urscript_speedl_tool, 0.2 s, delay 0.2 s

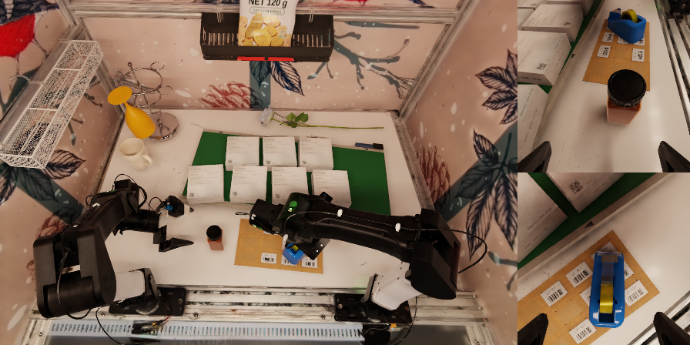R 128 756 295, 26 91 33, 73 4 -68, 94. L -190 779 321, 82 56 11, 11 4 -99, 94. Camera 886, 1 84 54, 100 -1 0

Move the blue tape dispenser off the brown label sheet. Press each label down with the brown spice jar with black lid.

speedl(in_tool([-0.028, -0.003, -0.005, -0.05, -0.07, 0.06]), a=5) # right
rq_move(0) # right
speedl(in_tool([-0.008, 0.017, 0.014, -0.14, -0.05, 0.07]), a=5) # left
rq_move(0) # left
